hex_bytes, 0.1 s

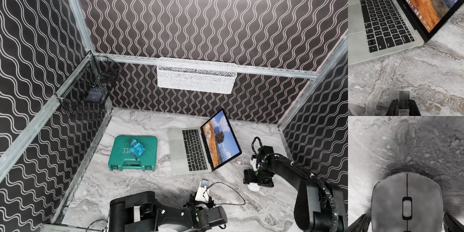R 432 863 344, 0 100 6, 99 0 -12, 83. L 154 820 281, 21 53 82, 97 -3 -23, 13. Camera 876, 3 74 68, 100 -3 0

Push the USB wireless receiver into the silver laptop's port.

8037FD7C38008008001867F88197EE7F4812800ED4
